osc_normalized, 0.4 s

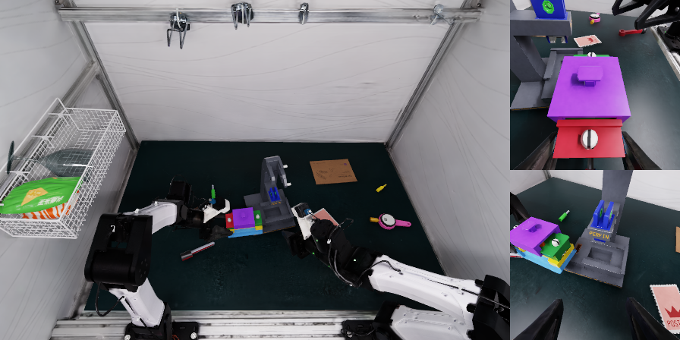R 260 -74 138, 72 44 -53, 52 -86 -1, 65. L 304 132 90, 8 -88 -47, -99 -11 3, 66. Camera -121 56 877, 64 -1 -77, -1 -100 1

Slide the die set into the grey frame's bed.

[0.000, 0.000, 0.000, 0.000, 0.000, 0.000, -0.38, 0.095, -0.015, -0.038, -0.001, 0.008, 0.061, -0.12]
